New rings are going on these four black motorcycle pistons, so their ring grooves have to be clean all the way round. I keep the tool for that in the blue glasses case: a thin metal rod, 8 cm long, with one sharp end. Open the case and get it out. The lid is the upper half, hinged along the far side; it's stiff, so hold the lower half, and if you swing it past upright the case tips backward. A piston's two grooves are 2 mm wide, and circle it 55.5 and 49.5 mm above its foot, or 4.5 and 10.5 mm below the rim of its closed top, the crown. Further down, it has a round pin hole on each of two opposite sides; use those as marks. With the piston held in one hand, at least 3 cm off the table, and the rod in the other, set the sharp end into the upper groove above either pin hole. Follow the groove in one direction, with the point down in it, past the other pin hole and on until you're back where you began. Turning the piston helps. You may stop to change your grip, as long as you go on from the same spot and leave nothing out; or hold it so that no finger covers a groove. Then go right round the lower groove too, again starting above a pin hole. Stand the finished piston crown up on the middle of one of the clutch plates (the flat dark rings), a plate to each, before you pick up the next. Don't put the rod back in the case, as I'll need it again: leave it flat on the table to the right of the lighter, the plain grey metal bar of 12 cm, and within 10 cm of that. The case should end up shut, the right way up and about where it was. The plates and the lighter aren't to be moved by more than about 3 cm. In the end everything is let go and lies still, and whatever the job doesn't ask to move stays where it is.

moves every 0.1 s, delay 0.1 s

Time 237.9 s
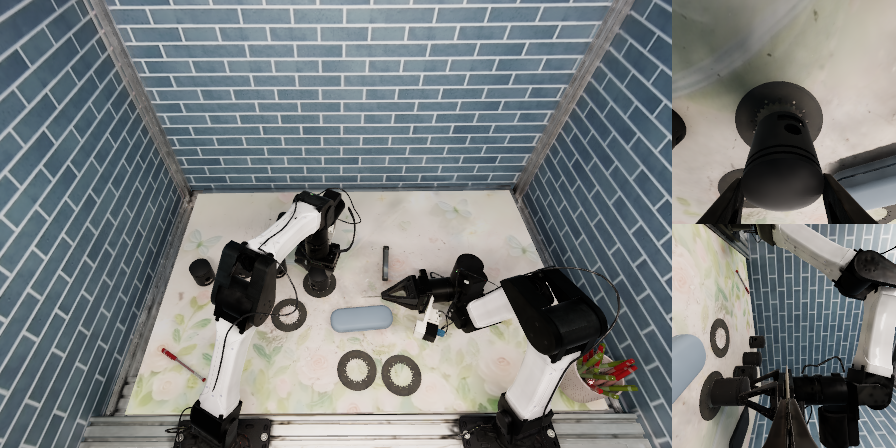C550 R525683348400500492500400500002 L487705378499600498596500471056

R500501502 L501498499
L501498499
L501498500
L501498500
L501498500
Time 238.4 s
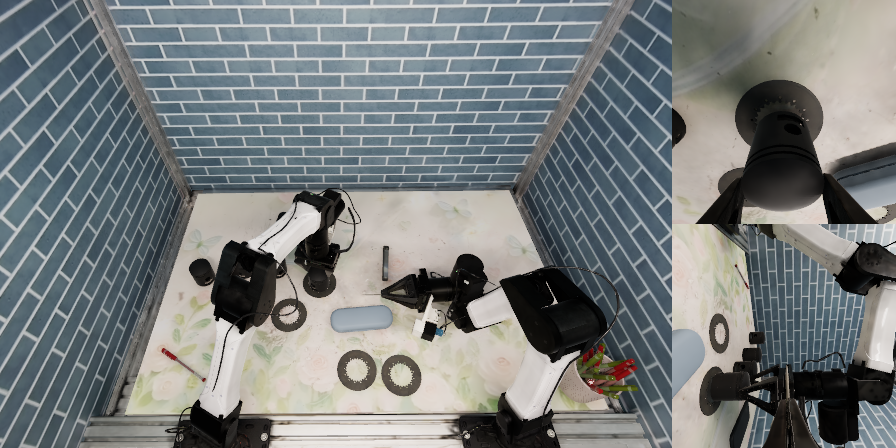C550 R525683349400500494500400500002 L487705377499600498596500471056

L501498501
L501498501
L501498501
L501498501
L501499503
L500501505
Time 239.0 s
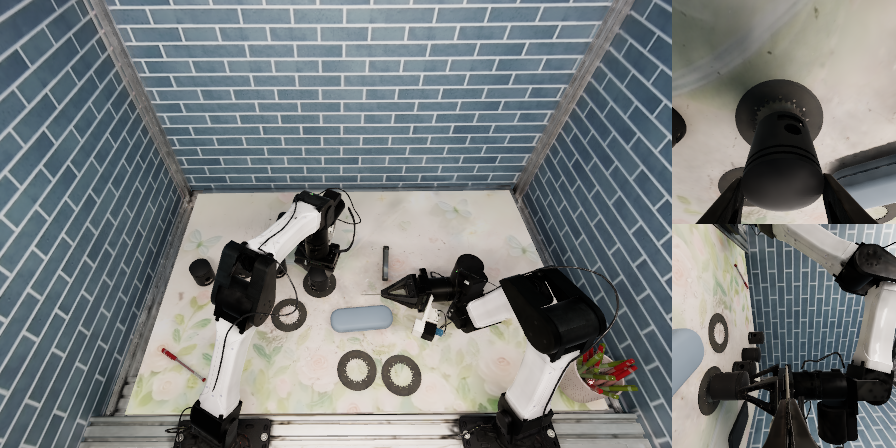C550 R525683349400500494500400499002 L487704378499600498596500471056

L500504506
L499509506
L498512505
L498513504
L498511504
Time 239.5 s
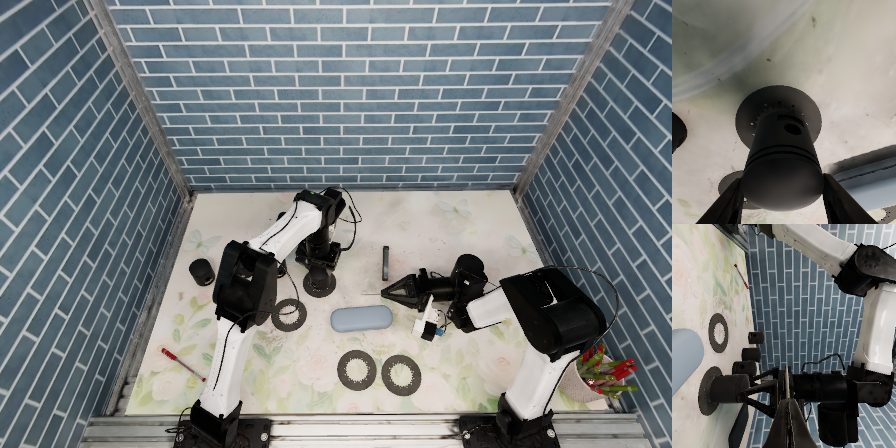C550 R525683349400500494500400499002 L488705379499600498596500470056

L498508505
L498507504
L498507503500500500514
L498507503500500500513
L498507503500500500511
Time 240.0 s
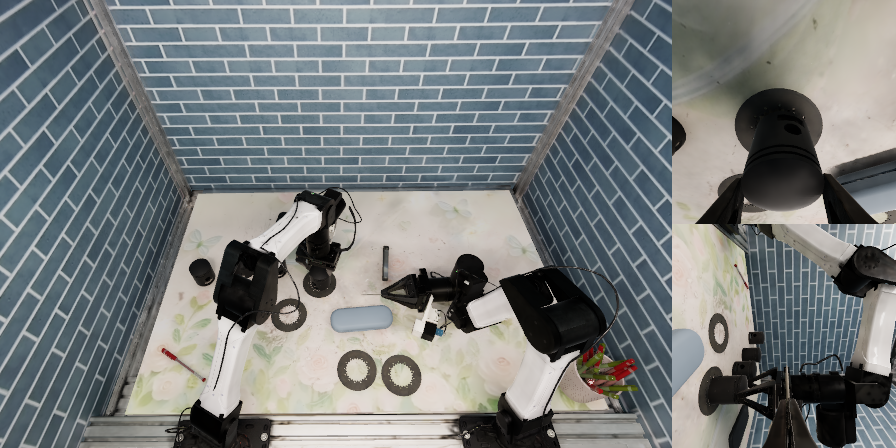C550 R525683348400500494500400499002 L488706379500600499595500470068

L497507502
L498507500
L498507498
L499506497
L499504497
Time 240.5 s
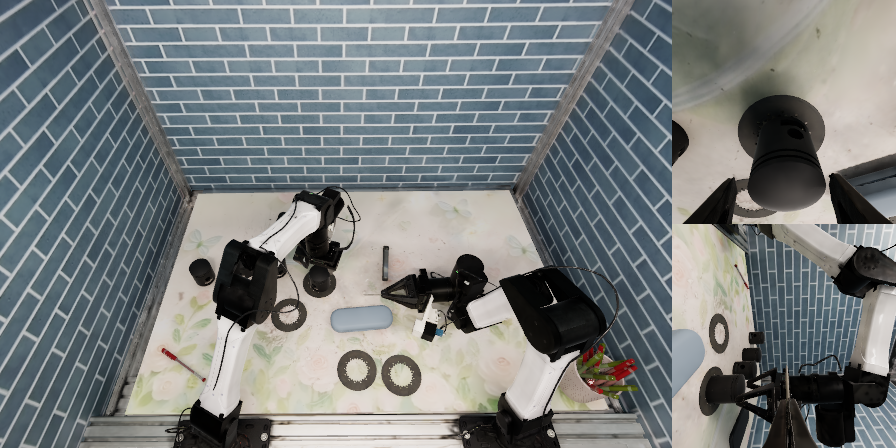C550 R525683348400500494500400500002 L487707380500600499596500470068

L500502498
hold
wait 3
L500498498
L499498497
L499497497
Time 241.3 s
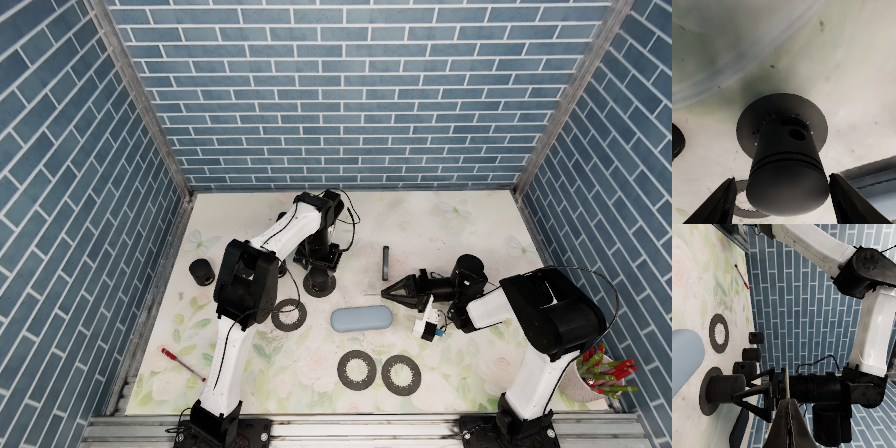C550 R525683348400500494500400500002 L487708379499600498596500470068

L500496498
L501494500
L501493501
L501493501
L501493501
L501493501
L501493501
L501493501
L501493501
L501493501
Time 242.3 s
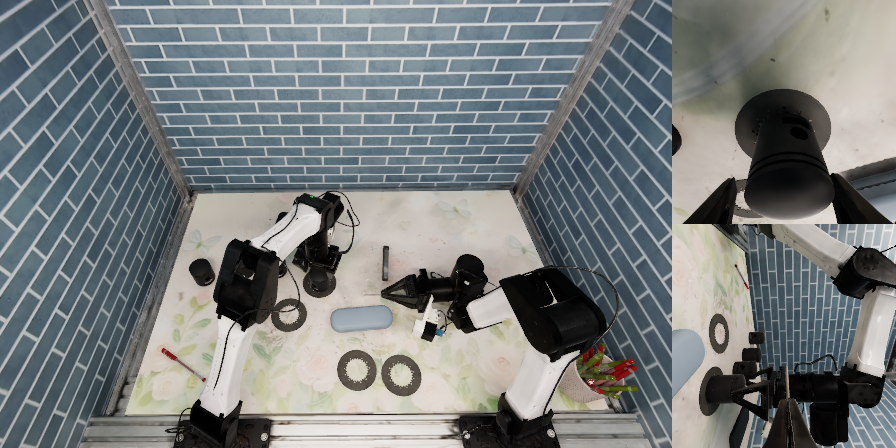C550 R525683348400500494500400500002 L487709379499600497596500470068

L501495501
L501497501
hold
hold
hold
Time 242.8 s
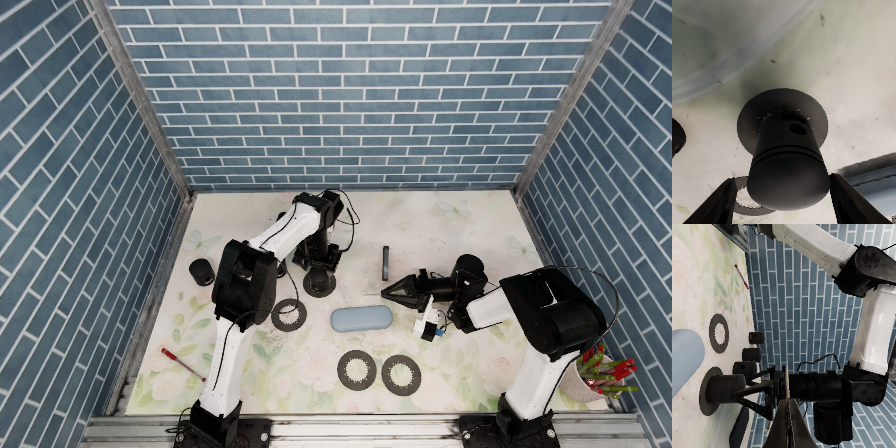C550 R525683348400500494500400500002 L487707379500600498596500470068

L500499500
hold
hold
hold
hold
hold
L500498500
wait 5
L500501501
L500502501
L500502500
L500502500
L500502500
L500502500
L500502500
L500502500
L500502500
L500502500
L500502500
L500502500
L500502500
L500502499
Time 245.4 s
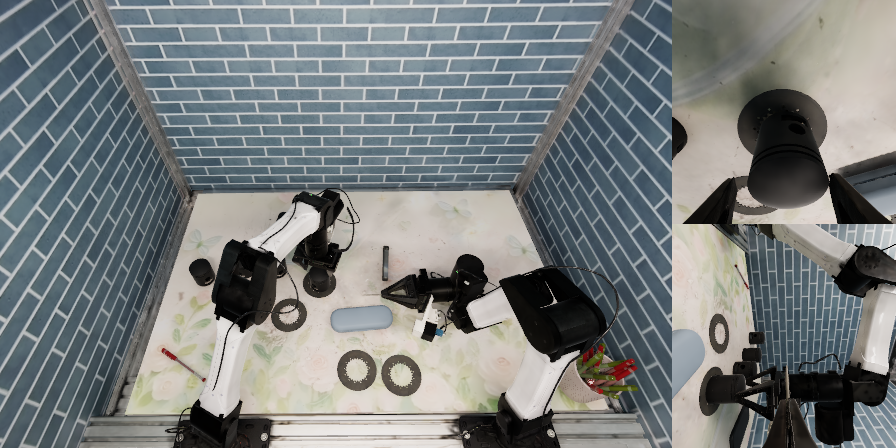C550 R525683348400500494500400500002 L487707379500600499596500470068

L500502499
L500502499
L499502499
L499502499
L500502499
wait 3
L500501500500500500460
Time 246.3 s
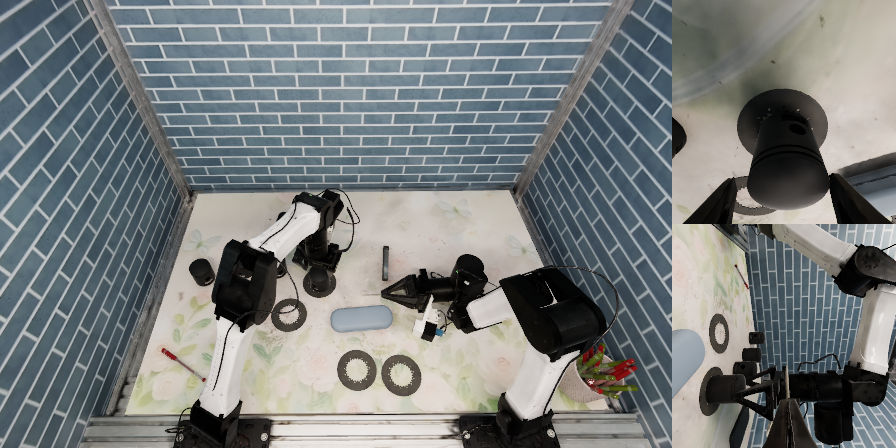C550 R525683348400500494500400500002 L487707379500600498596500470068

L500501500500500500460
L499501500500500500460
L500501500500500500460
L500501500500500500460
hold
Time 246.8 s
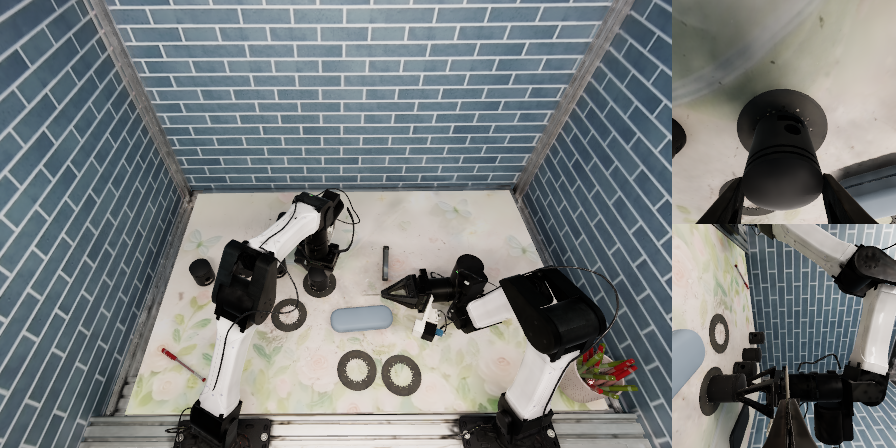C550 R525683348400500494500400500002 L487707379500600499595500470056

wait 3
L500496499500501500490
L500492498500502500490
L501486492500511500490
L502479486500519500490
L504474475500532500490
L506469466500543500490
L508467460501551499490
L509467460502556499490
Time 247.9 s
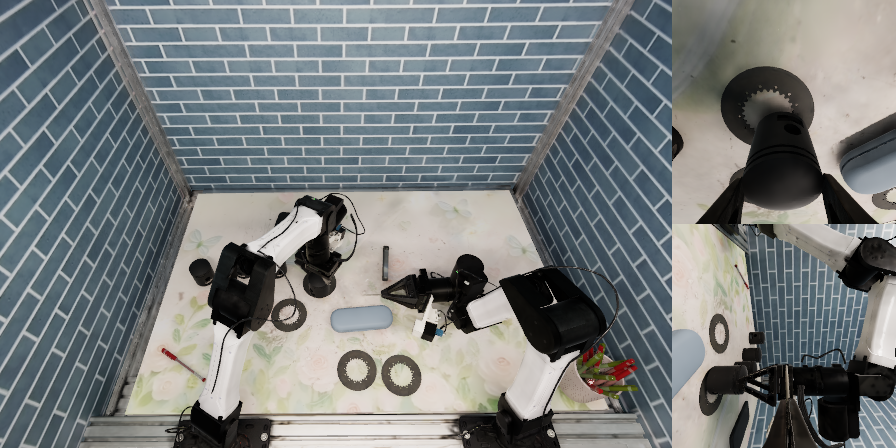C550 R525683348400500494500400500002 L488703370499600497578499438056

L508471461502558498490
L507474462501559499490
L507475462501560499490
L507476463501560499490
L507475461501560498490
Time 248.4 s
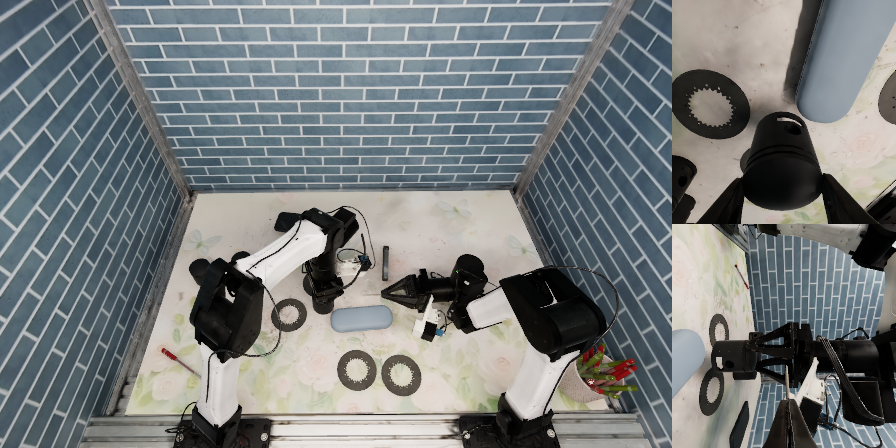C550 R525683348400500494500400500002 L492697354498600498518498402056

L506475461501560498490
L506476460501560499490
R500499506 L507477455499562500490
R500499504 L506478456499561500490
R500498503 L504478458499559500490
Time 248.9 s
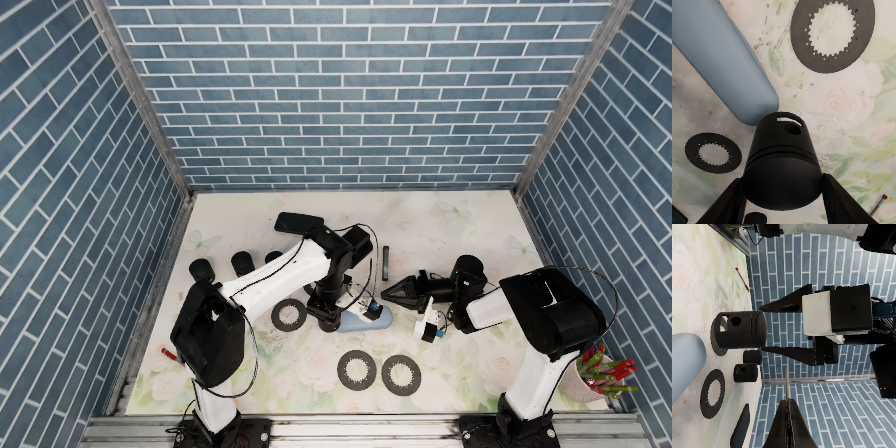C550 R525683348400500493500400500002 L496691339499600500447499415056

R494499494500497500499 L503478458499559500490
R488499485500493500499 L504478458499559500490
R478499470500488500499 L503480461499555500490
R469499457501483500499 L501482465498550500490
R471499458501483500499 L498485473498538501490
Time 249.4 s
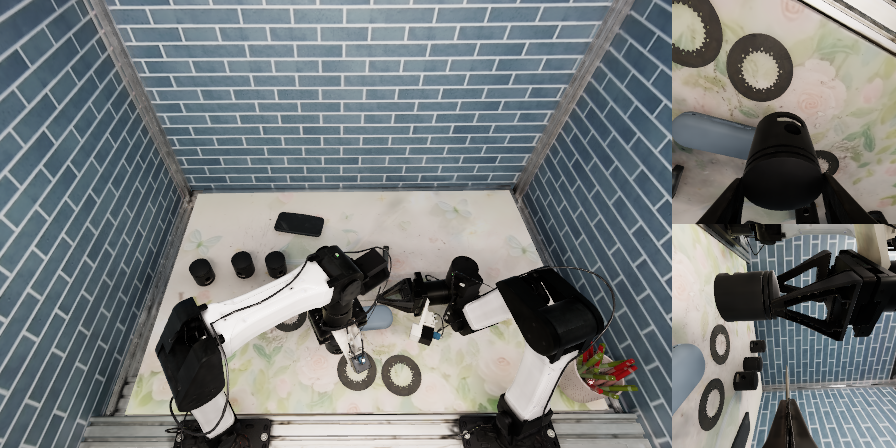C550 R521683344401500487499400501002 L499685326500600501407500464056

R478499465501486500499 L497487479498528501490
R488498477501491501499 L496490486498517501490
R492497483501494501499 L495491491499510500490
R496497489501496501499 L495491494499505500490
R498498491501497501499 L495491495499503500490
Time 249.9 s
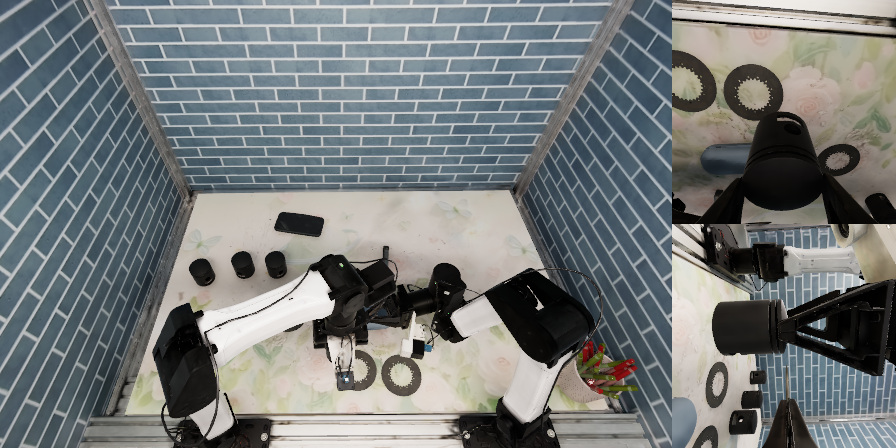C550 R513684333404501473499400501002 L500684321499600500400499493056

R499498493 L496491495
R499498493 L496491495
R499499493 L496491496
R499499493 L498492497
R500499495 L501494499
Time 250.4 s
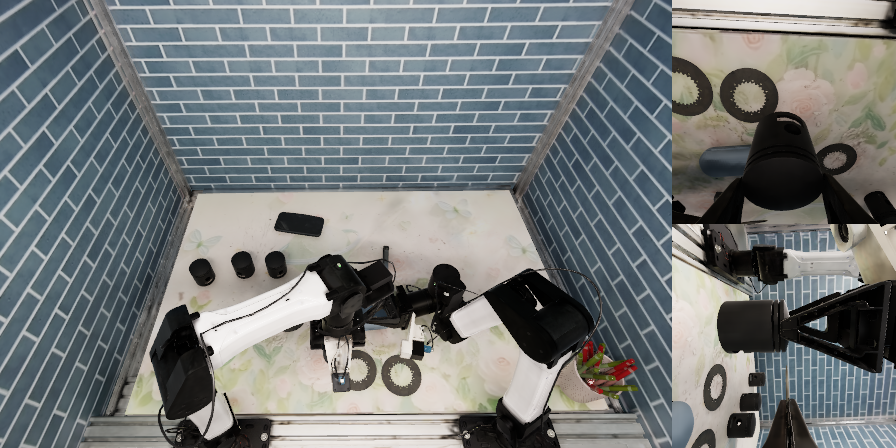C550 R513683333404500473500400500002 L498683320498600500400498494056

R500499497 L503497500
R500499498 L503499500
L502501500
hold
hold
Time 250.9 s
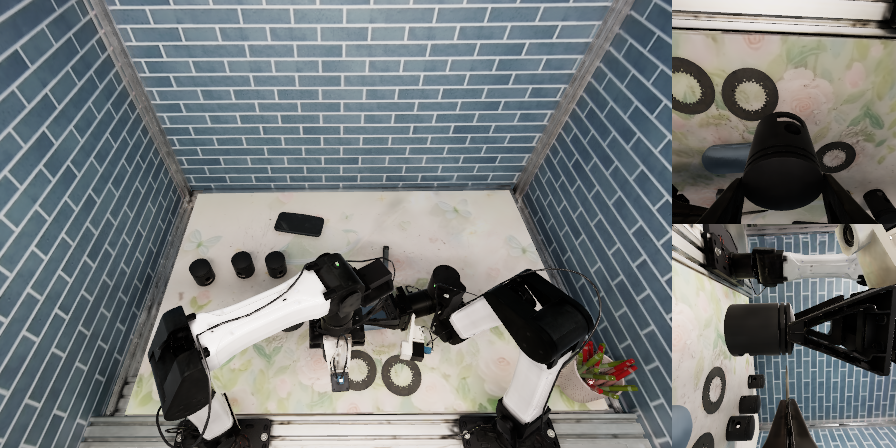C550 R513683332404500472500400500002 L498682319498600500400498495056

hold
R499500497500498500499
R498500494500497500499
R498500493500497500499
R498500493500497500499
R499500496
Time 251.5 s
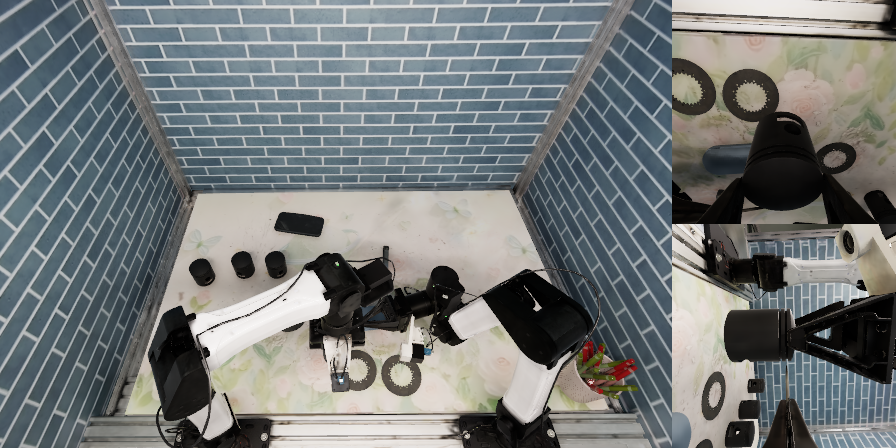C550 R512683330405500470500400500002 L498682319499600499400499495056

R500500498
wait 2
R500499498
R499499498
R499499498
R499499498
hold
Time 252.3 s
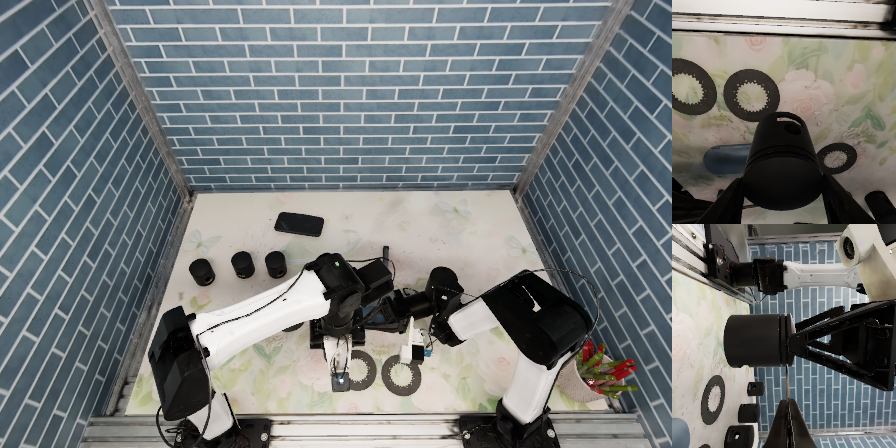C550 R512683330405500469500400500002 L498682319499600499400499495056

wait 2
R500500499500499500499 L500500500500491500490
L500500500500483500490
R500500498 L500500500500466500490
L500500500500454500490
L499500500500444500490
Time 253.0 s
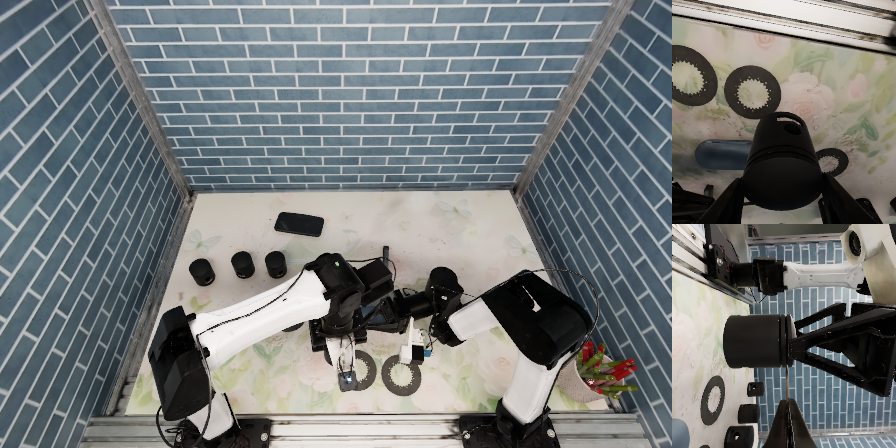C550 R512683329405500468500400500002 L499682319499600499403499477056

L499500500500440501490
R500500498 L499500501500437501490
L499500501500436501490
R500500498 L499500501500436501490
R500500498500499500499 L499500500500436501490
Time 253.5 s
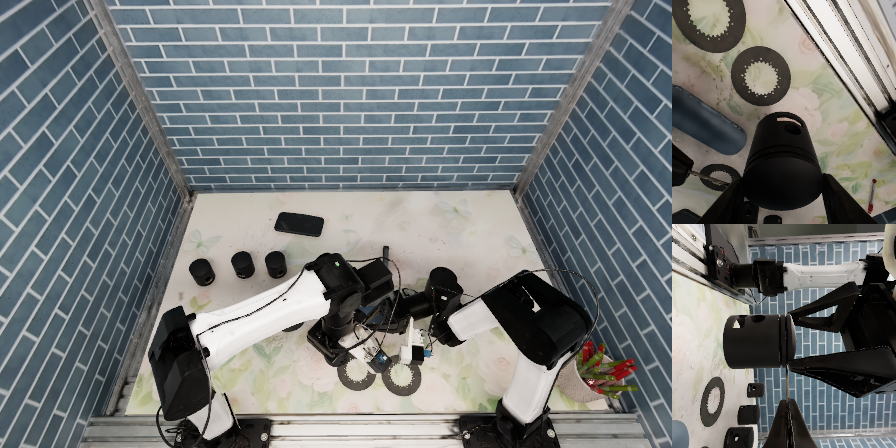C550 R512683329405500468500400500002 L499682319500600499446499416056

L499500501501435501490
R500500499 L499500501501435501490
R499499499 L498500501501435501490
L498500502501435501490
L498500502501435501490
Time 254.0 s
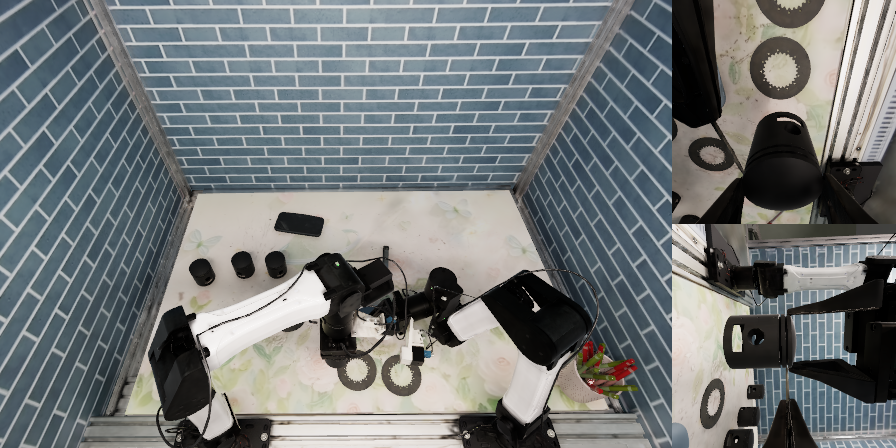C550 R512683329406500467500400500002 L499682318500600498511498401056

L498500502501435502490
L498500502501435502490
R500500501 L498500502501435502490
L498500503501444501490
L498500503501452501490
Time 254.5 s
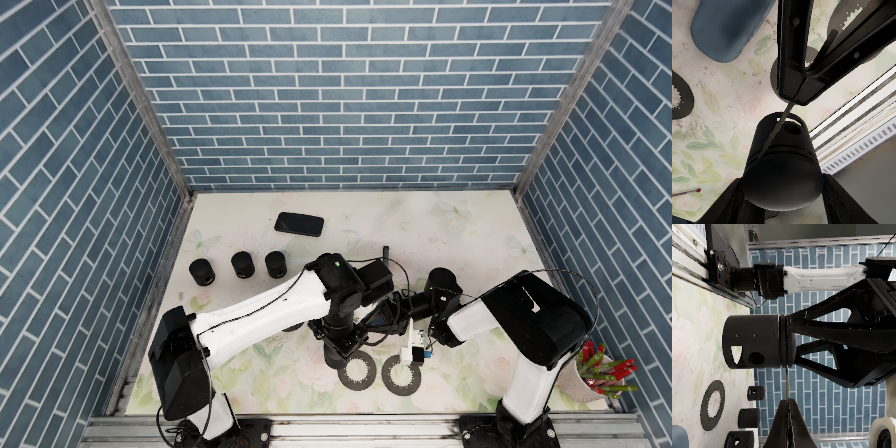C550 R512683328406500467500400500002 L499682318500600498580499440056

L498500502501468501490
L498500501501481501490
L498500501501490501490
L498500502501494501490
L498500501501496501490
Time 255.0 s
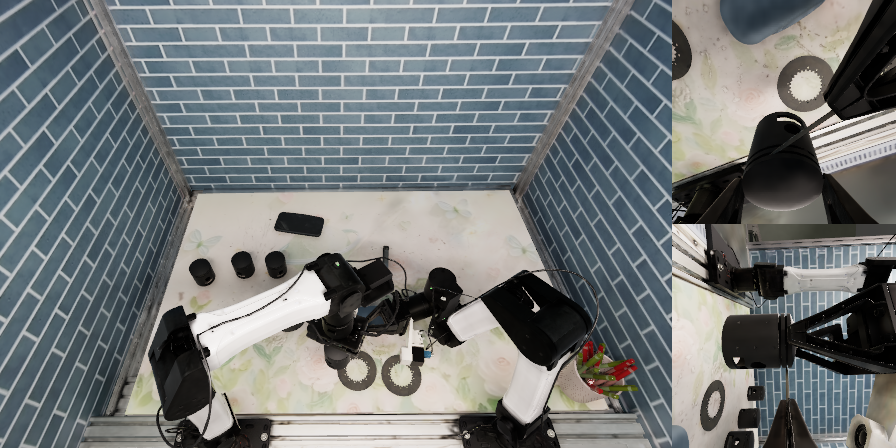C550 R512683328406500467500400500002 L500682318500600498592499462056

L498500501501497501490
hold
L498500502
L498500501
hold
